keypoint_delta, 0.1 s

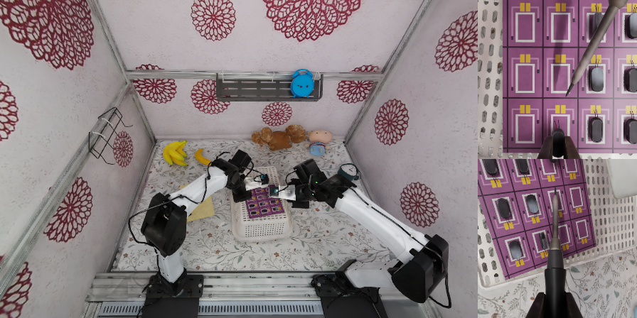R 192 700 400, -32 87 38, 4 -39 92, 15. L 41 748 427, 40 91 9, 19 1 -98, 10. Camera 886, 0 77 64, 100 -1 0

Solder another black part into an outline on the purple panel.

R500500500500495515499506487 L503499501501498503502499494
